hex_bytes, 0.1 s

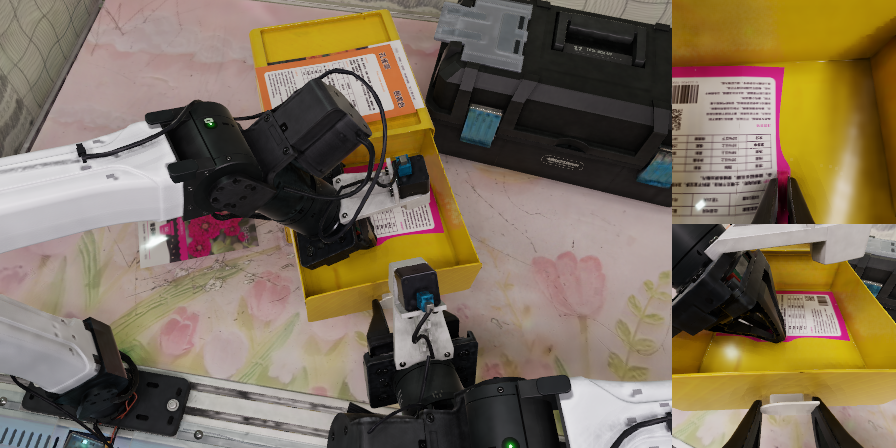R 67 553 201, -18 43 89, 98 -1 21, 38. L 36 571 291, 56 82 9, 16 0 -99, 9. Camera 744, 1 88 48, 100 -1 0

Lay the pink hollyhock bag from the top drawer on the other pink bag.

800800800800800800B4880B7F87C68117ED7FCF38
